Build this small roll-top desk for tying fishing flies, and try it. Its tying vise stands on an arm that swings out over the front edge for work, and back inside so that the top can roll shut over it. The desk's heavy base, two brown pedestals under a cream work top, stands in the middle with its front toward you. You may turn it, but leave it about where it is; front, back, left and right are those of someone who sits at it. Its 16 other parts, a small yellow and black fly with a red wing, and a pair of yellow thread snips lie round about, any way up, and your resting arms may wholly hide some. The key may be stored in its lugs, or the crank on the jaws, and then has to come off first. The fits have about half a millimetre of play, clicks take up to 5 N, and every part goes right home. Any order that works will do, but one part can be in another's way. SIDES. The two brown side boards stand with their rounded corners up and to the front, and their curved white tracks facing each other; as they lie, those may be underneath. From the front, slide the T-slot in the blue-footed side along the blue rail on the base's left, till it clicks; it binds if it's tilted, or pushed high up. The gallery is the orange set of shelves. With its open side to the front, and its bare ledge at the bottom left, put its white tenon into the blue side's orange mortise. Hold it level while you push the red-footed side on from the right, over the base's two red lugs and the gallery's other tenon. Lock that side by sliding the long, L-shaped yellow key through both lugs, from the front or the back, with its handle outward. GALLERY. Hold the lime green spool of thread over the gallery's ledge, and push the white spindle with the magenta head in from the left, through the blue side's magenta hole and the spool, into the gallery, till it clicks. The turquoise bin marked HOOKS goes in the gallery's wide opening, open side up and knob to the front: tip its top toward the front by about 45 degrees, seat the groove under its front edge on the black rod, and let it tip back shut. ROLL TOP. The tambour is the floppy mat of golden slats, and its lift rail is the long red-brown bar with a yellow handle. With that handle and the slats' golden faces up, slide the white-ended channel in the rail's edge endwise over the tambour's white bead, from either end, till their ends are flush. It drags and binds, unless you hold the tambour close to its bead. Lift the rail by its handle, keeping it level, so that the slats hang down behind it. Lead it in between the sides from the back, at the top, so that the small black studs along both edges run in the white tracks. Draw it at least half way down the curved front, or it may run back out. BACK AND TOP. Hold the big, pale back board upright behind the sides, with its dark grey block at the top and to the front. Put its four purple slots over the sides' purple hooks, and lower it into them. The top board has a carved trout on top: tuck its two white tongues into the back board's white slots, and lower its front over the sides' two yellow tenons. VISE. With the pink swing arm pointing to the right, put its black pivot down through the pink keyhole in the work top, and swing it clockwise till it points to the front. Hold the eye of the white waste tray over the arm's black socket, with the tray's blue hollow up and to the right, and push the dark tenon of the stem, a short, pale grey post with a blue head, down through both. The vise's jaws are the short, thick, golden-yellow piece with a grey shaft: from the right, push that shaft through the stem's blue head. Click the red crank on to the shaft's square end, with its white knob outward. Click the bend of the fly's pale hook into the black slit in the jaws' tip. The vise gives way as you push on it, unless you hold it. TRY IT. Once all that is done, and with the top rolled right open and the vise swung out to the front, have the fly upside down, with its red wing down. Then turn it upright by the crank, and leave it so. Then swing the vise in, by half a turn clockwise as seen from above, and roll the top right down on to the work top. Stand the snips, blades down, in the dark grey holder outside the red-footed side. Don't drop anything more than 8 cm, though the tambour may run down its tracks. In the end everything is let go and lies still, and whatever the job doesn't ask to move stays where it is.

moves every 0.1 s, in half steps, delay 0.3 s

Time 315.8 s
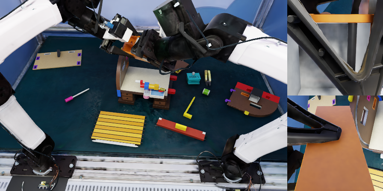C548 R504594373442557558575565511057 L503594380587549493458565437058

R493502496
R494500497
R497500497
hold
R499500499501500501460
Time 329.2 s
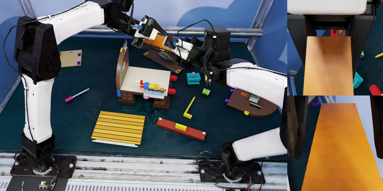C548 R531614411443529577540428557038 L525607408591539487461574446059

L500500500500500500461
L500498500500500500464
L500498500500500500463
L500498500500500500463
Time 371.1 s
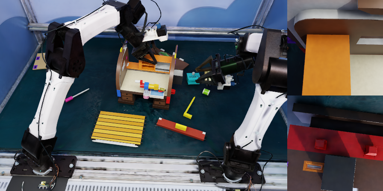C548 R557643404417552519487516402052 L520635419569572491484503401051

R510490471556474491500 L488492505
R510490474558474490500 L489492506
R509492478559474489500 L489490506
R509494481560474487500 L488492505
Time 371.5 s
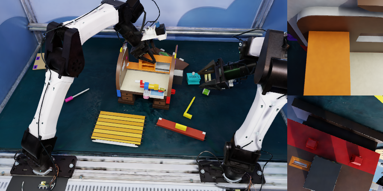C548 R559645400416551520501537407052 L518634420569572491484502401051

R509494481560474487500 L488494505
R510496482562474486500 L488496505
R509496484562474486500 L488494505
R508498483562472486500 L488496505
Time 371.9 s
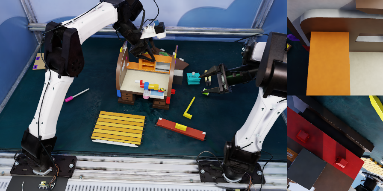C548 R561647396417551521514557419052 L518632420569572491484503401051

R508498485562472486500 L489498503
R506498484562474486500 L489496503
R506498484561474483500 L489494503
R505496483561474483500 L488492505
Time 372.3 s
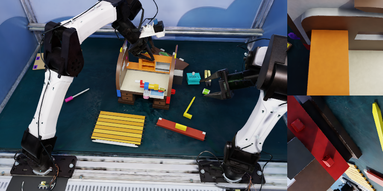C548 R562649392417551523529575441052 L517631420569572491484503401051

R506496484561474483500 L488492505
R506500484561474483500 L488492505
R506502484561474483500 L488494505
R503502484561474483500 L488494505
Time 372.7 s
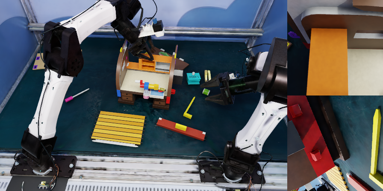C548 R563650389417550525539584462052 L516631420569572491484503401051

R503500484561474480500 L488494505
R502500486561474480500 L488494505
R502500486561474480500 L488496505
R504502487560474481500 L489498503
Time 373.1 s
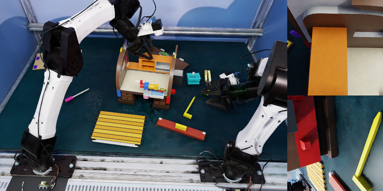C548 R563653386418550527549586488052 L515629420569572491484503401051

R503504484558474480500 L488498505
R502502486558474480500 L488496505
R501500484560474479500 L488498505
R501502484560474479500 L488502505
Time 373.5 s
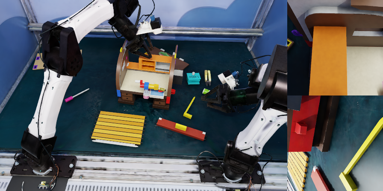C548 R563655382419551530557580519052 L514628420569572491484503401051

R499502483558476477500 L488502505
R499504483557476479500 L489502503
R498504485557476479500 L489504503
R499504486557474479500 L489504503
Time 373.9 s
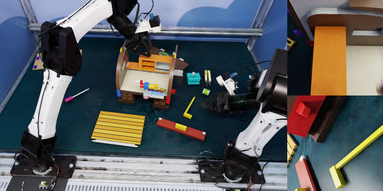C548 R563657379420551532560569541052 L513626421569572492484504401051

R498504485557474476500 L488502505
R498502485557474476500 L488500505
R500498492543482482500 L489504506
R501498493539484484500 L490506505
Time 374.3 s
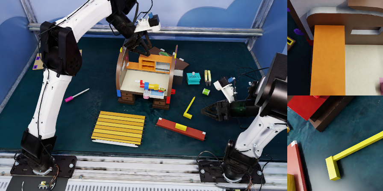C548 R563660375421551534560550563052 L512626421569572491484504401051

R500500492536484487500 L490508505
R497500489536486487500 L490510505
R497500489535484486500 L490510505
R497500489537484485500 L490508505
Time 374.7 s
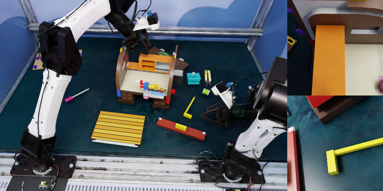C548 R562661373422552536556530577052 L512624421569571492484504401051

R497500489537484485500 L492508506
R497498492528490490500 L492510506
R497494497518494495500 L492512506
R500490503513498498500 L493514505
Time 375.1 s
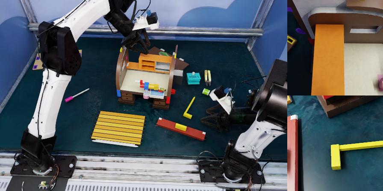C548 R562662371423552538551514585052 L511624421569571492484504401051

R499490501507500501500 L495514506
R499490501 L495514506
R499490501 L496514504
R497492500 L499516504
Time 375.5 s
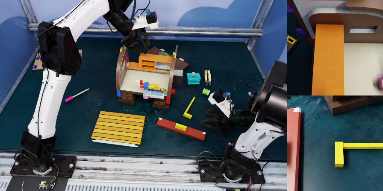C548 R562663370424552539548505588052 L511623421569571492484504401051

R497492500 L500518503
R496494499 L501516501
R496496499 L501516501
R496498499 L501516501
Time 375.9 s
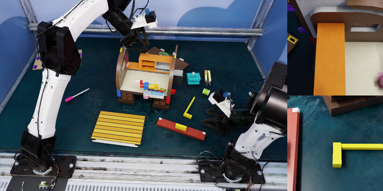C548 R562662370424552540548503588052 L510623421570571492484505401051

L501512501
L501508501
L500504500
hold
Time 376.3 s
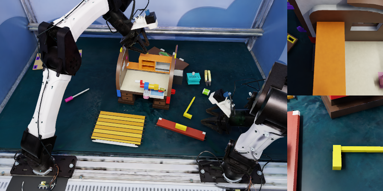C548 R562662370424551541548503587052 L510624421569571491483504401051

hold
hold
R482512508500500500479
R467522516500500500479
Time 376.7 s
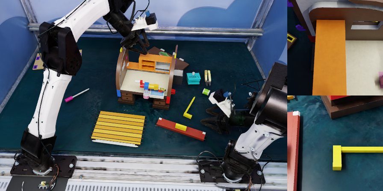C548 R562662370424550541549503587052 L510625421569572491483503401051

R471520520503500500489
R483514533507504498500
R489512542508506497500
R490508534508504497500
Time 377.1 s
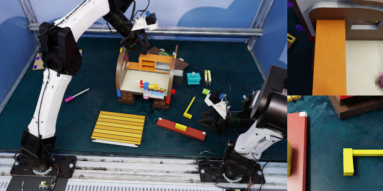C548 R557664369422551537547507588032 L510625421569572491483503401051

R493508534508504497500
R496506534510504495500
R492510530508502494500
R497508524507502495500
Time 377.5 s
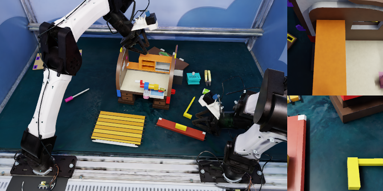C548 R553666371422550538547508588032 L510625421569572491483503401051

R500510527507504493500
R500512527507504493500
R497514524507504493500
R498514526507504493500
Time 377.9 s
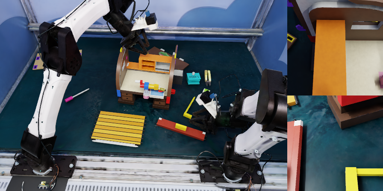C548 R551667373421548538547508588032 L510625421569572491483503401051

R503510527508504491500
R507506525509504490500
R510504522509504490500
R511504518507504490500
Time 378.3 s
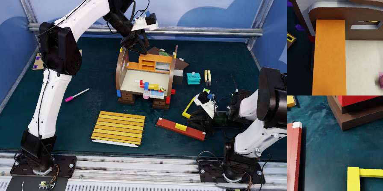C548 R549669373421548537547509588032 L510625421569572491483503401051

R508504515507502490500
R508504515507502490500
R508502515507502493500
R506502511505502494500
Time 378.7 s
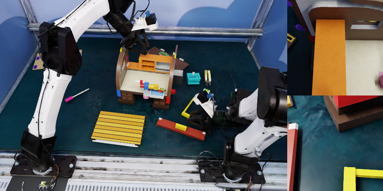C548 R549669374421548538548509588032 L510625421569572491483503401051

R503500508
R502500504
hold
hold
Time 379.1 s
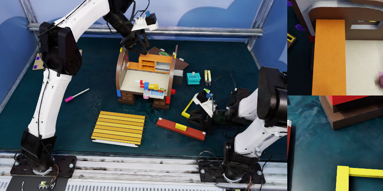C548 R550669376424550540549504587032 L510625421569572491483503401051

R500500500500500500468
R500500500500500500468
R500500500500500500488
hold
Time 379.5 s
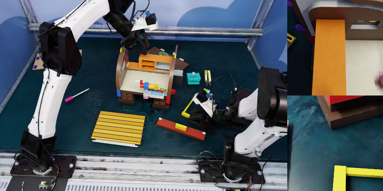C548 R550669376424551541549504587022 L510625421569572491483503401051

hold
hold
hold
hold
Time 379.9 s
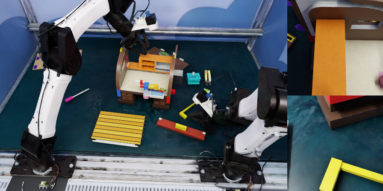C548 R550669376424551541549504587000 L510625421569572491483503401051

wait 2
R512486492500502500532
R523474486499504499532
R516468482494516495521
R502470480490526491500
R489484476481534488500
R487502472471542490500
R498514479466542493500
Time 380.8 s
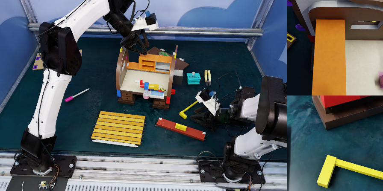C548 R552663376428552547554498584031 L510625421569572491483503401051

R508520485468542493500
R514524491470538494500
R514518494478532494500
R514514496486526495500
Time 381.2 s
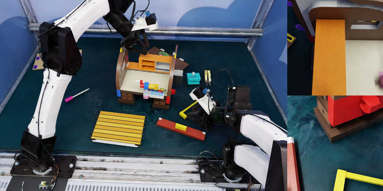C548 R549660373437558552564500577031 L510625421569572491483503401051

R513508498490520496500
R511508499493514496500
R510506501496510496500
R506502503499506499500
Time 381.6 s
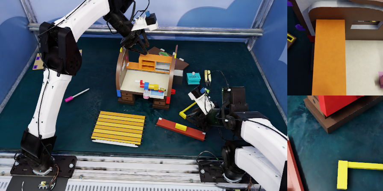C548 R549662372444563554571504570031 L510625421569572491483503401051

R504500504
R504498504
R504498504
R503498503
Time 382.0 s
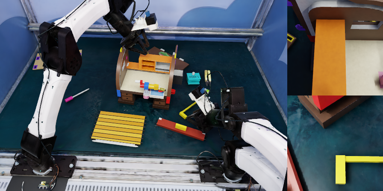C548 R550663371447565554574506567031 L510625421569572491483503401051

hold
R493510510501502499500
R485520516
R483526519
R486522522501504499500
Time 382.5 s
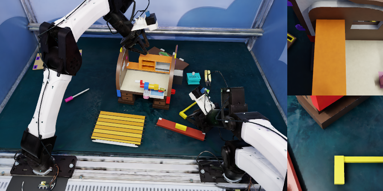C548 R550663372447565555575505566031 L510625421569572491483503401051

R490508529508504500500
R490500529510504501500
R493498523510504501500
R491498519509502502500
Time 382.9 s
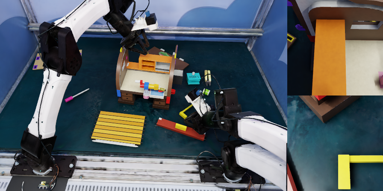C548 R547668373448568552575506566031 L510625421569572491483503401051

R490502518507500501500
R490506518
R489506515
R492500512507500501500
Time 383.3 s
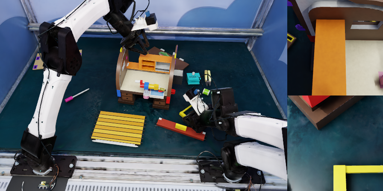C548 R547669375449567553576505565031 L510625421569572491483503401051

R496496507506500503500
R497496503
hold
hold
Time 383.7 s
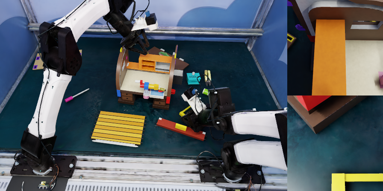C548 R546670377449567554576505565031 L510625421569572491483503401051

R499498501503500500469
R499500501501500501469
R499500501500500500488
R499500501500500500491
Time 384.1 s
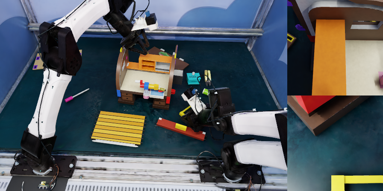C548 R546670377449567554576505565022 L510625421569572491483503401051

R499500501500500500491
R497500500500500500491
hold
hold
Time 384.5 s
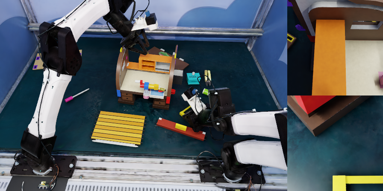C548 R546670377449566555576505565010 L510625421569572491483503401051

hold
hold
R501476501 L499466483508498497500
R500452500 L498432466512498492500
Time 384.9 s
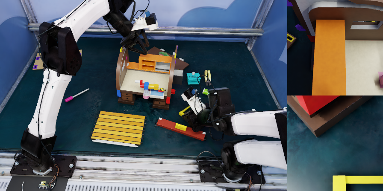C548 R545670377449566555576505565010 L510625421569572491483503401051

R511420488 L493390454524496492500
R520402475499498499491 L491362457533496490500
R528404442491488495491 L500382446540494501500
R531416412482476490491 L507416439540494512500
R509452400477460487491 L515474441537492528500
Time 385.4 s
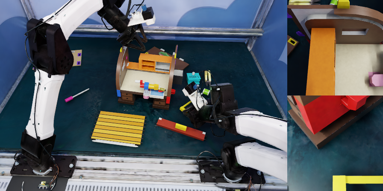C548 R545660378448563559576502565010 L508613416572569497485511402051

R489482399475446486491 L519512452536490535500
R468508407477436490491 L514546464535488542500
R463508418483434492491 L507560471536488546500
R461496430492434500491 L499560475539490546500
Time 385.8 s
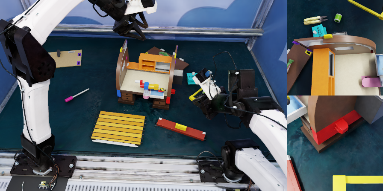C548 R550643372448563557572497569010 L509596403570570511483532407051

R461480435499436504491 L492554474542492543500
R456486447503436511491 L483546474545494543500
R450496457506438514491 L480538471547496540500
R451520474504450514491 L479530470549500539500
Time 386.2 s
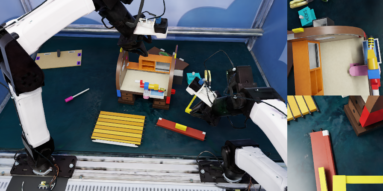C548 R546646362438571534549501587010 L510605392553582521473540412051

R451534488505462515491 L473528467550502537500
R463536499505478512491 L470520465551504536500
R472526504506486511491 L467514462554506533500
R476512508506492511491 L468504458555506528500
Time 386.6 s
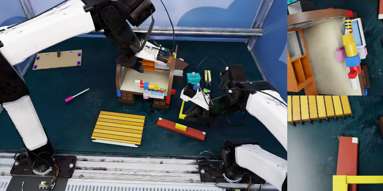C548 R540649358430570517525502597010 L507612381537586534461548421051

R479512508503494511491 L468498455558506525500
R474508517500494508491 L471494452560504517500
R469502528498496509491 L475492450563502508500
R473494524498496509491 L487502458563496495500
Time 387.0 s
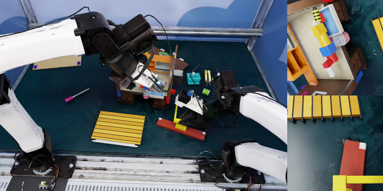C548 R537655359428568514519499598010 L502616369528582549446556437051

R482486516502500507491 L501508469563490484500
R489478512505500507491 L526526492557484473500
R492478506503498506491 L544536508551480465500
R494482503 L549530517539480463500
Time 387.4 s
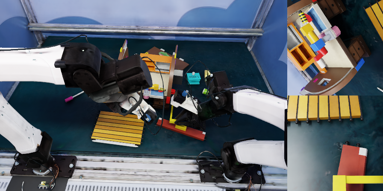C548 R534658362427568511517502598010 L498618357529569566436565459051

R494484500 L561534522534480463500
R496488499 L566538525527482465500
R498494493 L564538525524484468500
R498496490 L556534524518486471500
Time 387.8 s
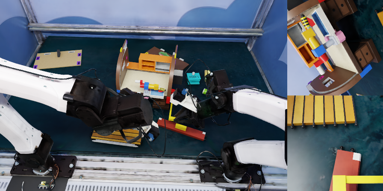C548 R533657363427567513517500598010 L501626356532553579444578470051

R498498493 L549524526516488477500
R498498496 L541520526515488481500
L532520524513490485500
L524520521512490489500
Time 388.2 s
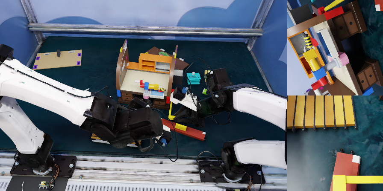C548 R533656363426566512517501599010 L509634358535544583456586473051

L518518519511490494500
L512512516511490497500
L509514517510490498500
L509516517511490499500
